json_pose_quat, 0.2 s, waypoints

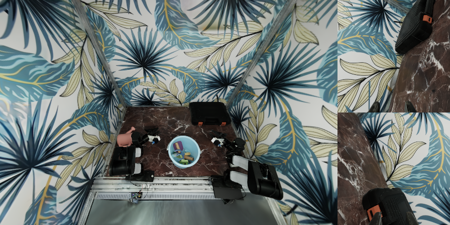R 291 -211 186, 70 71 -3, 41 -37 83, 27. L 294 202 168, 67 -74 -5, -39 -30 -87, 28. Camera -133 90 914, 64 4 -77, 6 -100 0
{"right": {"position": [0.291, -0.211, 0.186], "rotation": [0.067, 0.451, 0.558, 0.693], "gripper": 0.027}, "left": {"position": [0.294, 0.202, 0.168], "rotation": [0.079, -0.425, 0.587, -0.685], "gripper": 0.028}}

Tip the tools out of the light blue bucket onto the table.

{"right": {"position": [0.265, -0.190, 0.187], "rotation": [0.070, 0.336, 0.633, 0.694]}, "left": {"position": [0.273, 0.183, 0.171], "rotation": [0.071, -0.305, 0.653, -0.689], "gripper": 0.027}}
